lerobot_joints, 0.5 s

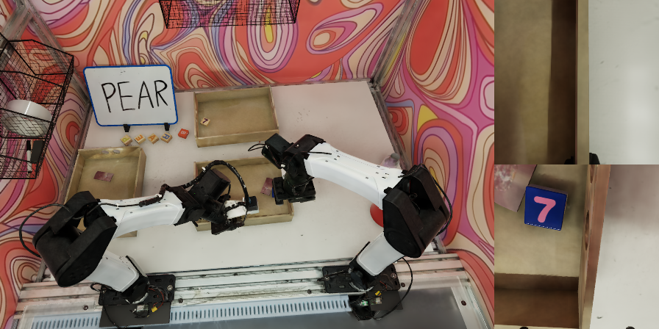R joints 40 92 66 -65 -1 35, 205 -129 88, -2 0 -100, 9 -100 0, 55. L joints -48 87 39 -13 22 34, 168 22 34, 2 -57 -82, -100 -5 2, 7. Camera -136 -4 870, 51 -1 -86, -5 -100 -2
{"right_j1.pos": 40.4, "right_j2.pos": 91.5, "right_j3.pos": 65.7, "right_j4.pos": -65.2, "right_j5.pos": -0.7, "right_j6.pos": 34.8, "right_grip.pos": 56, "left_j1.pos": -47.9, "left_j2.pos": 87.5, "left_j3.pos": 38.7, "left_j4.pos": -12.8, "left_j5.pos": 21.6, "left_j6.pos": 33.9, "left_grip.pos": 7}

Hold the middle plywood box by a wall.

{"right_j1.pos": 39.8, "right_j2.pos": 106.9, "right_j3.pos": 84.3, "right_j4.pos": -76.7, "right_j5.pos": 2.0, "right_j6.pos": -14.5, "right_grip.pos": 56, "left_j1.pos": -48.1, "left_j2.pos": 87.2, "left_j3.pos": 39.0, "left_j4.pos": -12.0, "left_j5.pos": 22.4, "left_j6.pos": 33.2, "left_grip.pos": 21}
